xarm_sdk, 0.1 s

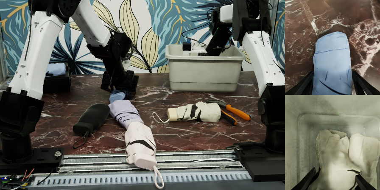R 532 -235 58, 14 41 -90, 99 -12 10, 68. L 454 63 18, 58 -19 -79, -30 -95 0, 80. Camera -663 61 416, 94 -6 -35, -6 -100 0
right.set_servo_cartesian([532.1, -235.2, 58.2, 173.8, -24.8, 85.6])
right.set_gripper_position(613)
left.set_servo_cartesian([453.9, 63.2, 18.3, 179.8, -37.7, -17.2])
left.set_gripper_position(719)

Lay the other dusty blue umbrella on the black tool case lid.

right.set_servo_cartesian([532.1, -235.2, 58.2, 173.7, -24.8, 85.7])
right.set_gripper_position(618)
left.set_servo_cartesian([454.5, 62.5, 19.9, 180.0, -37.9, -17.3])
left.set_gripper_position(684)
